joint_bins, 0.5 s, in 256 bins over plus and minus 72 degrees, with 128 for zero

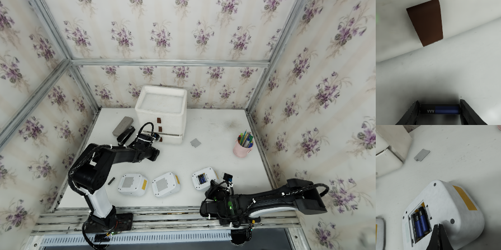R joints 86 53 10 -35 59 103, 149 -190 63, 88 9 -48, -14 -90 -42, 0. L joints -25 105 48 2 5 6, 368 123 14, 50 -30 -81, -52 -85 0, 44. Camera -145 -16 882, 64 -7 -77, -6 -100 3

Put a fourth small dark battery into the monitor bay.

128 128 128 128 128 128 0 110 119 139 96 125 129 89
